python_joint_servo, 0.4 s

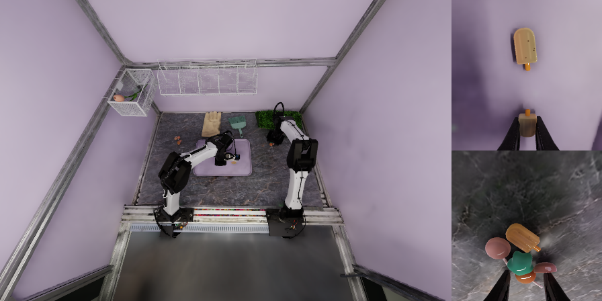R joints 1 136 111 -65 0 28, 457 -299 17, -1 1 -100, -48 -88 0, 39. L joints -38 120 86 -50 3 53, 316 44 25, 2 -10 -99, -100 2 -2, 15. Camera 0 0 850, 44 3 -90, 1 -100 -3
right.servo_j([0.015, 2.373, 1.931, -1.135, 0.002, 0.488])
right.gripper.move(0.039)
left.servo_j([-0.665, 2.087, 1.493, -0.879, 0.056, 0.923])
left.gripper.move(0.015)

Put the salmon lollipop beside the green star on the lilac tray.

right.servo_j([0.017, 2.407, 1.924, -1.128, 0.002, 0.466])
left.servo_j([-0.665, 2.145, 1.501, -0.876, 0.055, 0.914])
left.gripper.move(0.008)
